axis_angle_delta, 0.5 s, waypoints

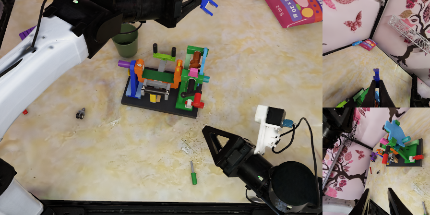R 167 -86 203, 74 63 -24, 15 -51 -85, 35. L 406 -44 319, 44 -83 -35, -73 -56 39, 7. Camera -2 12 712, 41 1 -91, 1 -100 -1

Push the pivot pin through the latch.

right position: -5.9 0.1 -11.5; rotation: -0.99 -0.06 -0.15 41.4; gripper: 3.5
left position: -1.2 8.1 -7.3; rotation: 0.68 0.47 0.56 41.8; gripper: 0.0
